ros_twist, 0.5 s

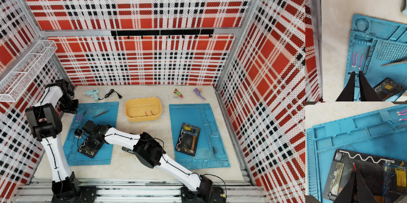R 260 297 20, 11 59 -80, 98 -21 -2, 2. L 455 438 72, 9 3 -100, 22 -98 -1, 8. Camera -135 -86 873, 65 2 -76, 1 -100 -2

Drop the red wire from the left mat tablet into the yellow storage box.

right_twist: {linear: {x: 0.008, y: 0.001, z: 0.032}, angular: {x: 0.04, y: -0.04, z: -0.01}}
right_gripper: {position: 0.000}
left_twist: {linear: {x: 0.000, y: 0.000, z: 0.000}, angular: {x: 0.00, y: 0.00, z: 0.00}}
left_gripper: {position: 0.008}
